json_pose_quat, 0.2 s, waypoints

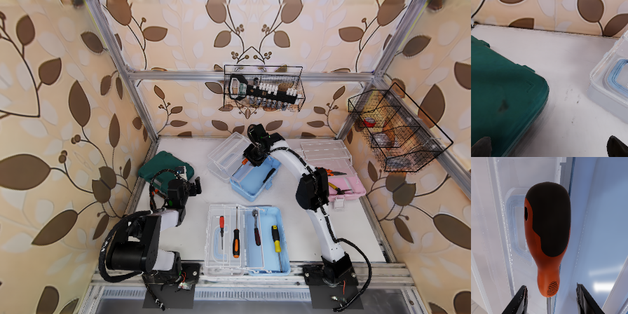R 486 7 106, 27 40 -88, -50 -72 -48, 38. L 374 292 95, 91 -1 -41, 3 -100 9, 93. Camera -130 60 882, 64 1 -77, 1 -100 0
{"right": {"position": [0.486, 0.007, 0.106], "rotation": [0.236, -0.924, 0.291, -0.071], "gripper": 0.038}, "left": {"position": [0.374, 0.292, 0.095], "rotation": [0.030, 0.838, 0.040, 0.543], "gripper": 0.093}}

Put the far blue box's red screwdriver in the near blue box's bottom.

{"right": {"position": [0.492, 0.016, 0.091], "rotation": [0.240, -0.925, 0.284, -0.069]}, "left": {"rotation": [0.030, 0.838, 0.040, 0.544]}}
